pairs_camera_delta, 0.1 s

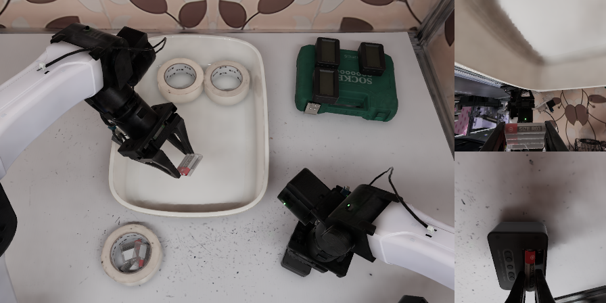R 150 190 686, -8 44 90, 88 45 -15, 9. L -81 16 633, 57 63 52, 47 -77 43, 41. Camera 729, 4 -47 -88

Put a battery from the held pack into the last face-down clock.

R: position x=+0 y=+0 z=+0 rotation rx=+0.1 ry=-0.1 rz=-0.1 grip=+12 | L: position x=+0 y=+0 z=+0 rotation rx=+0.0 ry=+0.0 rz=-0.1 grip=-17
